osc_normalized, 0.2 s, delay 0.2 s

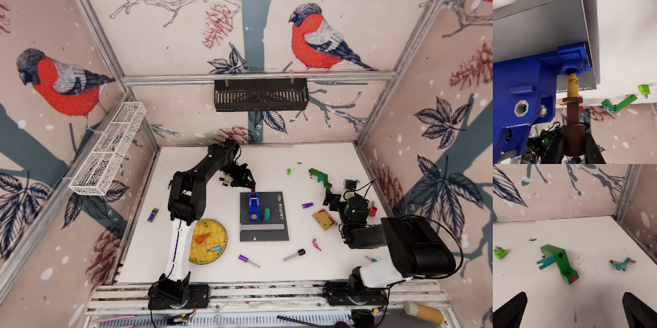R 362 -327 106, 95 -13 -29, -14 -99 0, 89. L 404 39 105, -15 -68 -72, 97 -25 3, 20. Camera -119 63 883, 64 0 -77, -2 -100 -1

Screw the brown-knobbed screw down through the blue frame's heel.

[0.000, 0.000, 0.000, 0.000, 0.000, 0.000, -1.00, -0.006, -0.001, -0.030, 0.017, 0.003, 0.000, 0.65]
